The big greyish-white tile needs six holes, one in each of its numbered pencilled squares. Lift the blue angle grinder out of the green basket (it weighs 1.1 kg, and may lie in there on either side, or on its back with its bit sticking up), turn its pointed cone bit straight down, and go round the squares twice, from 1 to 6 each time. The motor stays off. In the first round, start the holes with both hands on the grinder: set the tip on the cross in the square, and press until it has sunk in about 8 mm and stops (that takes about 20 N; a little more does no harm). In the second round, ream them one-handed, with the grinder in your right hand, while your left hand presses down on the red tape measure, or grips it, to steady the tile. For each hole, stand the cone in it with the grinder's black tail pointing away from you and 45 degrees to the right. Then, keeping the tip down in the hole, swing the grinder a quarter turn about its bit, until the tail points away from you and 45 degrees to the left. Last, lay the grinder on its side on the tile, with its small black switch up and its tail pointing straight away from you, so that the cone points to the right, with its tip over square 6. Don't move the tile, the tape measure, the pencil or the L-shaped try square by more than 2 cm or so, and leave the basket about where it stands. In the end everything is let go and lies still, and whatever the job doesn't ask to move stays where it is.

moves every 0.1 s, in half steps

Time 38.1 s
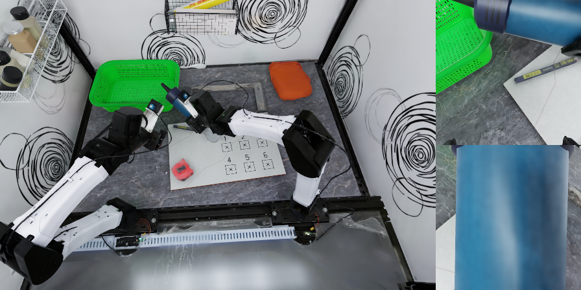C562 R470679380457566562570481569058 L442663355520564574587524456074

R529508507470534545490 L557506504507490486500
R531512506470534545490 L557506504507488486500
R531516508470534543490 L557502504506488484500
R531518508470534543490 L557500504506488484500
R531522506470534543490 L557500504508488483500
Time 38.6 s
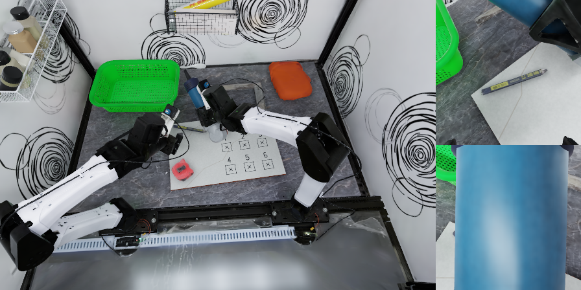C562 R481676383459566563587507549058 L456665353527563573587517454074

R532524504470534543490 L558502501508488483500
R532528504470534543490 L558502501508488483500
R533530506470534543490 L559500503508488483500
R533532506470532543490 L559500503508488483500
R533534506470532543490 L561500503508488483500
